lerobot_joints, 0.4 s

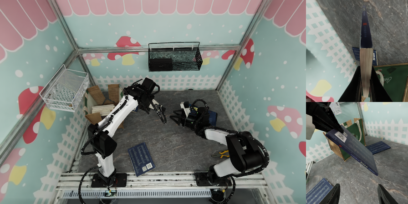R joints 14 87 35 41 -49 9, 342 -88 191, 43 89 -15, 84 -46 -30, 56. L joints -34 106 113 -69 -4 85, 376 67 250, 43 -19 -88, -79 40 -46, 9. Camera -129 47 890, 64 0 -77, -1 -100 0
{"right_j1.pos": 13.7, "right_j2.pos": 87.4, "right_j3.pos": 35.1, "right_j4.pos": 41.0, "right_j5.pos": -49.3, "right_j6.pos": 8.9, "right_grip.pos": 60, "left_j1.pos": -34.5, "left_j2.pos": 106.4, "left_j3.pos": 113.3, "left_j4.pos": -68.6, "left_j5.pos": -4.1, "left_j6.pos": 85.0, "left_grip.pos": 10}

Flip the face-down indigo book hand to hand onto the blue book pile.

{"right_j1.pos": 20.1, "right_j2.pos": 105.9, "right_j3.pos": 36.0, "right_j4.pos": 70.4, "right_j5.pos": -41.4, "right_j6.pos": -22.6, "right_grip.pos": 60, "left_j1.pos": -34.0, "left_j2.pos": 106.6, "left_j3.pos": 113.7, "left_j4.pos": -74.0, "left_j5.pos": -2.0, "left_j6.pos": 86.4, "left_grip.pos": 0}
